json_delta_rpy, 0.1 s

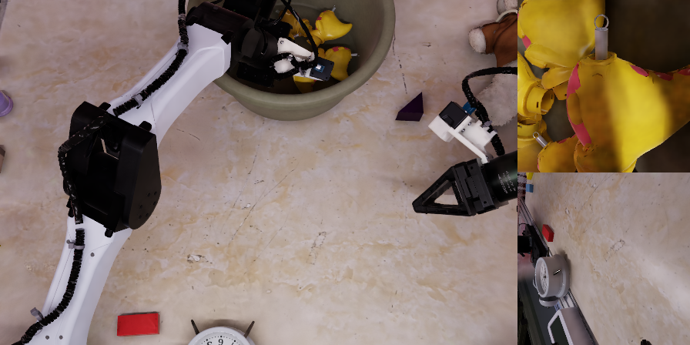R 252 -200 129, -13 81 -57, 34 -51 -79, 49. L 539 -1 48, 36 -37 -86, -82 31 -48, 22. Camera -7 -1 850, 39 4 -92, 2 -100 -4

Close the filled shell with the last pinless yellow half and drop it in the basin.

{"right": {"rotation": {"roll": 0.0, "pitch": -0.2, "yaw": 0.0}, "grip": 0.53}, "left": {"position": {"x": 0.1, "y": 0.4, "z": -1.2}, "rotation": {"roll": -0.1, "pitch": 0.1, "yaw": -0.1}, "grip": 0.16}}
